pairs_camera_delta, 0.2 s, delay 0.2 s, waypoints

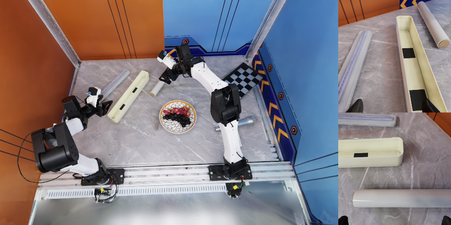R -21 -218 966, -63 1 77, 49 -77 41, 94. L -335 -67 931, 49 -52 70, 85 46 -25, 63. Camera 900, -1 -47 -88

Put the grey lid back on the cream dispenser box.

R: position x=+0 y=+0 z=+0 rotation rx=+0.0 ry=-0.2 rz=-0.4 grip=+1 | L: position x=-24 y=-39 z=+35 rotation rx=-8.3 ry=-3.4 rz=+3.5 grip=-17
